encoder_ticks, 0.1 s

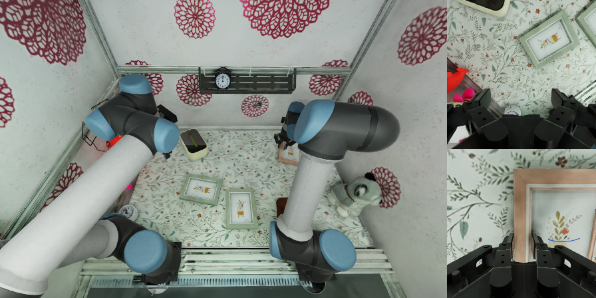R joints -193 -63 107 -134 -90 4, 588 -300 33, 0 0 -100, -29 -96 0, 24. L joints -205 -116 116 -89 -89 18, 331 303 313, 0 2 -100, -68 -73 -2, 85. Camera -129 59 876, 64 -1 -77, -1 -100 0
-142,1333,3269,520,1024,2093,24,-286,725,3365,1037,1037,2253,85

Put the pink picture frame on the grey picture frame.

-142,1301,3254,565,1024,2094,0,-286,725,3365,1037,1037,2253,85
